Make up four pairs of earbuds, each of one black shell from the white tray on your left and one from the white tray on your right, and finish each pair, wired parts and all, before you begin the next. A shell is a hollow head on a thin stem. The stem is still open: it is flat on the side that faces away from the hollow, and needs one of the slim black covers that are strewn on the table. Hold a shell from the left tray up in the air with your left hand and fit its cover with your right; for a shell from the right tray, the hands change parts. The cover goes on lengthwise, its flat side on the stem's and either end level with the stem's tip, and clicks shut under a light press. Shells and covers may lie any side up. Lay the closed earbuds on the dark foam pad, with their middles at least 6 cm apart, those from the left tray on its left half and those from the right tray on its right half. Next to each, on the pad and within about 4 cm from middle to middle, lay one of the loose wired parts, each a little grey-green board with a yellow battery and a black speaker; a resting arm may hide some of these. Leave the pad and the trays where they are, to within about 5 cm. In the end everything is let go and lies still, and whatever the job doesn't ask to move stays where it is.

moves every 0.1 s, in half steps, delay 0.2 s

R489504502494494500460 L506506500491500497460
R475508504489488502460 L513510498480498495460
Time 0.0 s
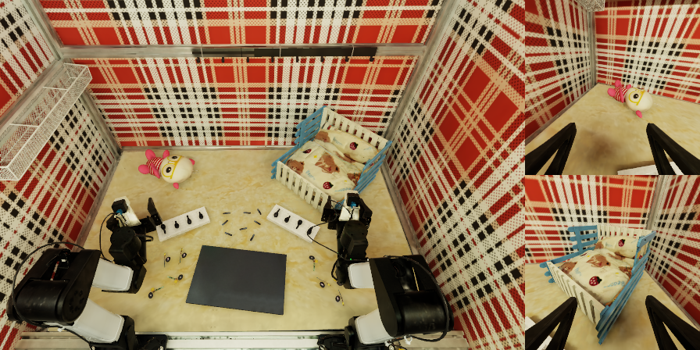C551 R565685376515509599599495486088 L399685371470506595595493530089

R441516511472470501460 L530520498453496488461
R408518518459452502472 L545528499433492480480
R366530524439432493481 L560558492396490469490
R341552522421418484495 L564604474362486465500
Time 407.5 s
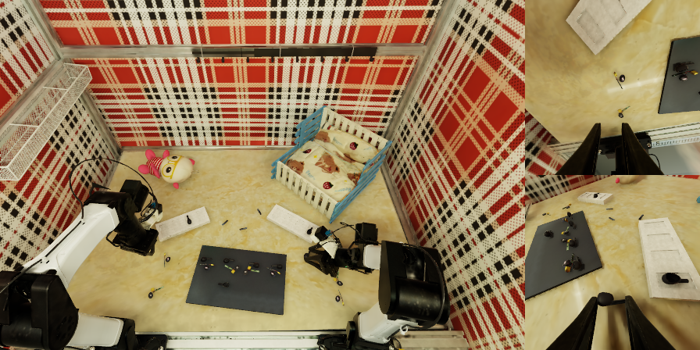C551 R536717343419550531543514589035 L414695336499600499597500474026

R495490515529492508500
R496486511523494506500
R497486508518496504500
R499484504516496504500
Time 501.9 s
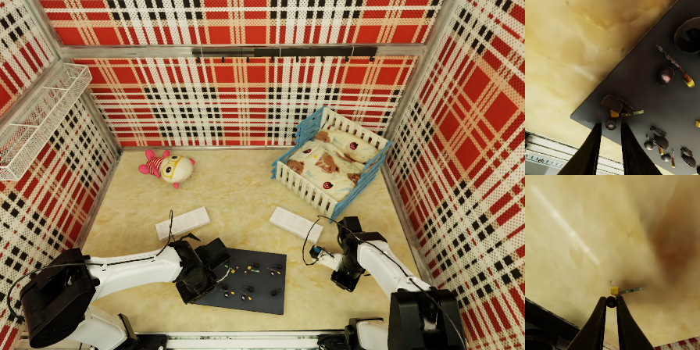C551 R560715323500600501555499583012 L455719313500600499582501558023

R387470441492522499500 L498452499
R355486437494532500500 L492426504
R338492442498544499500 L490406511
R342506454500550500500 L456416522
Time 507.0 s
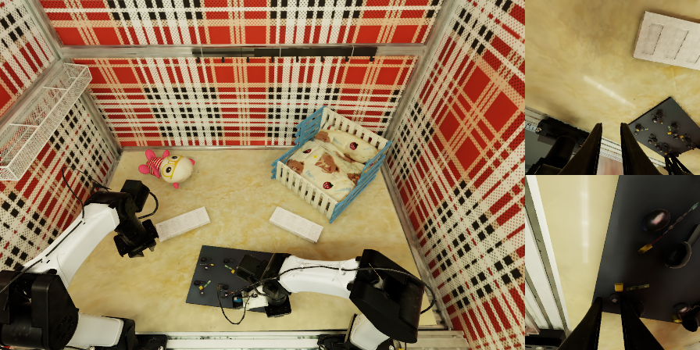C551 R509720306500600500484500599022 L415696335500600499582501557023

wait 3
R503488499
R503476499
R503444499
R502414501
R511404517503518503500
R531412526503532503500
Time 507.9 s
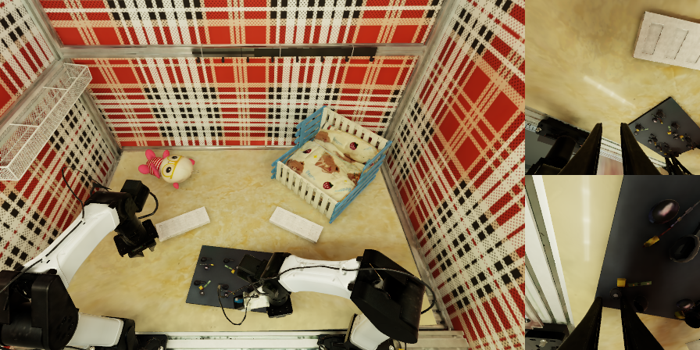C551 R510718305503600498483502599022 L415696335500600499582501557023

R577436545500566500500
R608450560499592497500
R634452578500620500500
R649454581500634500500
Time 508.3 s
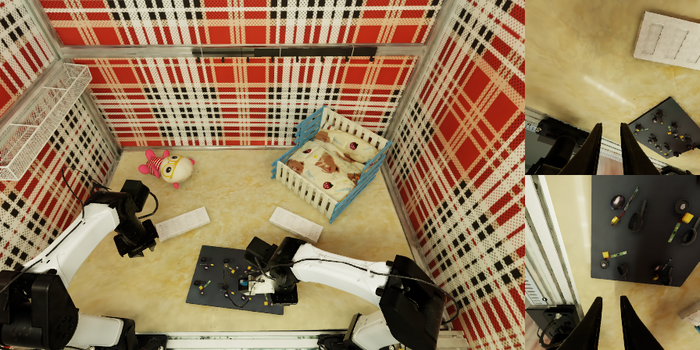C551 R516707311500600500503500600022 L415696335500600499582501557023

R654458579498638499500
R648458579498636499500
R615458571502614501500
R590462564504594501500
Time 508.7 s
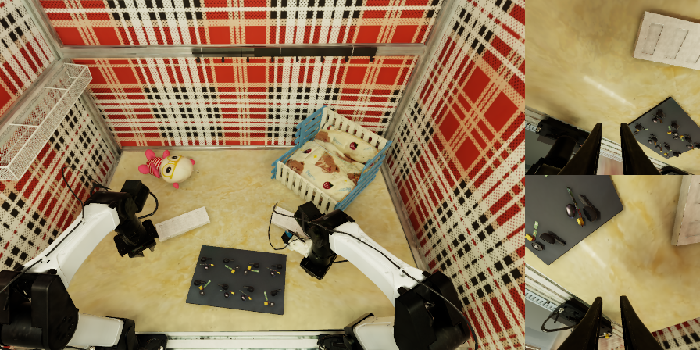C551 R541701326501600499568501573022 L415696335500600499582501557023

R552474540502562501500
R527480525502540501500
R508482513502522501500
R503484510504512501500
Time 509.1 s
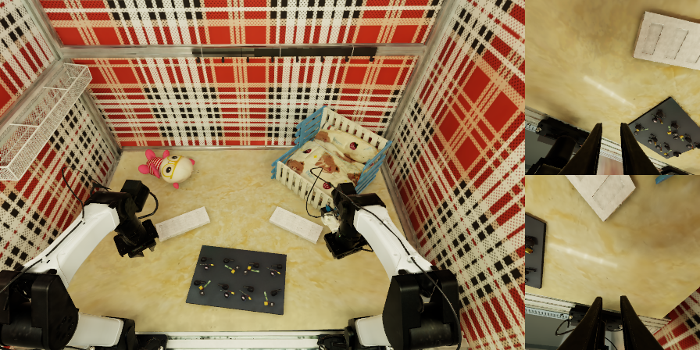C551 R557698335501600498594500534022 L415696335500600499582501557023

R499484510504508501500
R499486510504506501500
R499486510506506502500
R499486510506506502500
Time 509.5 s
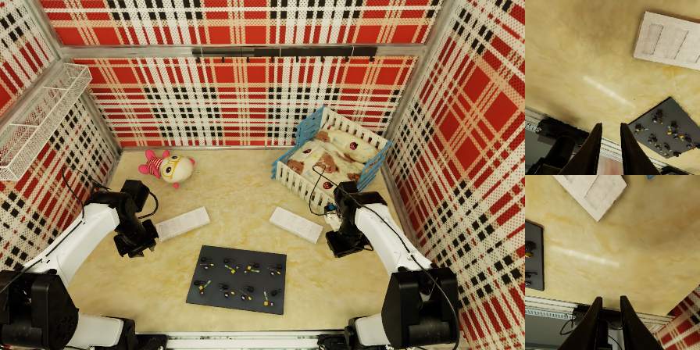C551 R557698335501600497595500530022 L415696335500600499582501557023

R499486510506504502500
R500490506
R499494504
hold
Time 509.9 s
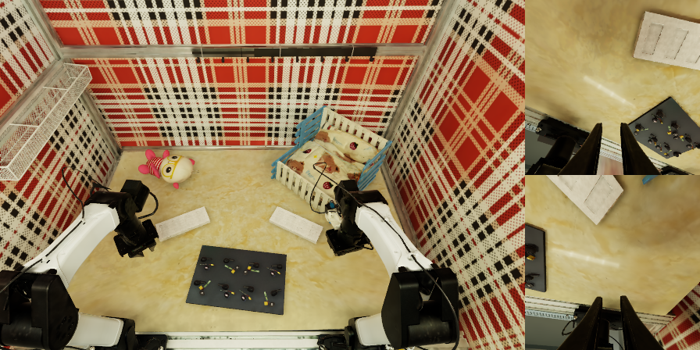C551 R557696336501600499596500528022 L415696335500600499582501557023

hold
hold
hold
hold
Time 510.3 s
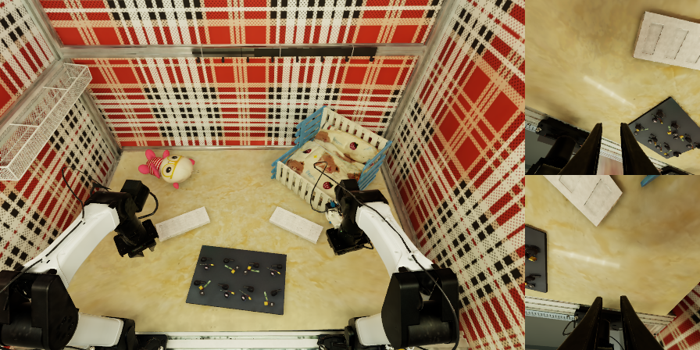C551 R557696337500600499596500527022 L415696335500600499582501557023

hold
hold
hold
hold
hold
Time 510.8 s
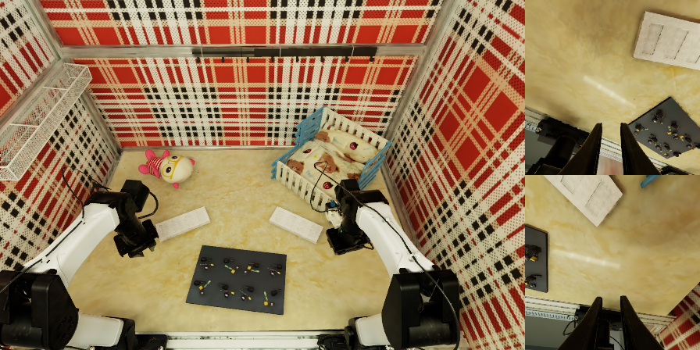C551 R557696337500600500596500527022 L415696335500600499582501557023

hold
hold
hold
hold
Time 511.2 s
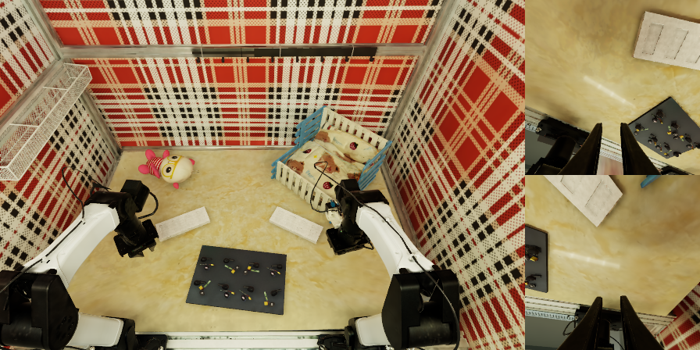C551 R557696337500600500596500527022 L415696335500600499582501557023

done
